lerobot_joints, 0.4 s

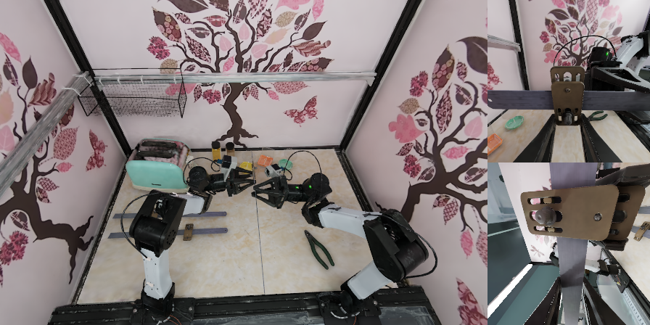R joints 27 91 44 62 -64 105, 272 -2 283, -2 99 12, -3 12 -99, 27. L joints -20 110 56 75 67 -21, 354 9 248, 3 -99 13, -100 -2 4, 31. Camera -147 64 889, 67 -3 -74, -3 -100 2
{"right_j1.pos": 26.7, "right_j2.pos": 91.2, "right_j3.pos": 43.8, "right_j4.pos": 62.2, "right_j5.pos": -63.6, "right_j6.pos": 104.9, "right_grip.pos": 30, "left_j1.pos": -20.0, "left_j2.pos": 110.5, "left_j3.pos": 56.1, "left_j4.pos": 75.0, "left_j5.pos": 67.2, "left_j6.pos": -21.5, "left_grip.pos": 35}

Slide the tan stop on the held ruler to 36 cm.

{"right_j1.pos": 26.8, "right_j2.pos": 91.1, "right_j3.pos": 43.8, "right_j4.pos": 62.2, "right_j5.pos": -63.8, "right_j6.pos": 105.4, "right_grip.pos": 0, "left_j1.pos": -20.1, "left_j2.pos": 110.1, "left_j3.pos": 55.7, "left_j4.pos": 75.6, "left_j5.pos": 67.0, "left_j6.pos": -21.9, "left_grip.pos": 26}
